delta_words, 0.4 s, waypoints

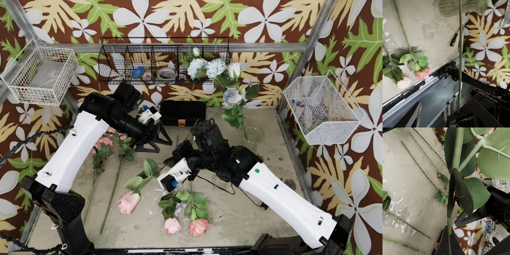R -72 578 323, -81 54 23, -39 -79 48, 0. L -91 575 380, 73 67 -11, 67 -74 -4, 63. Camera 899, 0 78 62, 100 0 0

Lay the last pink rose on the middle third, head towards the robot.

R left 10 down 8 away 3 tipaway 3 ccw 2 tipright 1 close 1 L right 13 down 8 away 2 tipaway 1 open 1
